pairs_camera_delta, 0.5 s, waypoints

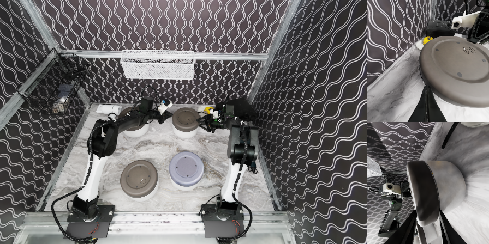R 97 6 993, -84 -2 55, 38 70 61, 40. L -76 -42 1038, 81 0 59, 42 70 -58, 0. Camera 885, 3 -62 -78

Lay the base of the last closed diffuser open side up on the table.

R: position x=+0 y=-22 z=-26 rotation rx=+0.5 ry=-0.2 rz=+0.0 grip=-15 | L: position x=+3 y=-20 z=-28 rotation rx=+2.9 ry=+1.4 rz=-0.4
